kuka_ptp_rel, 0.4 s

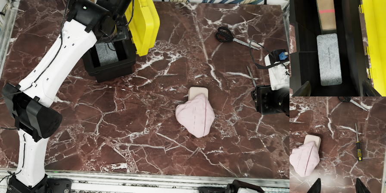R joints -13 68 75 -68 -10 -21, 275 -337 243, 49 7 -87, 17 -98 2, 52. L joints -29 127 134 -74 -18 -40, 470 104 199, 47 11 -88, 24 -97 1, 75. Camera 18 -37 891, 34 2 -94, 5 -100 -1

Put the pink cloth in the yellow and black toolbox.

R: PTP_REL {A1 -2.45, A2 1.36, A3 1.32, A4 -0.67, A5 -1.40, A6 -2.78}
R: GRIP(51.6)
L: PTP_REL {A1 -12.30, A2 -3.09, A3 -0.75, A4 -5.19, A5 -0.17, A6 -3.86}
L: GRIP(62.3)
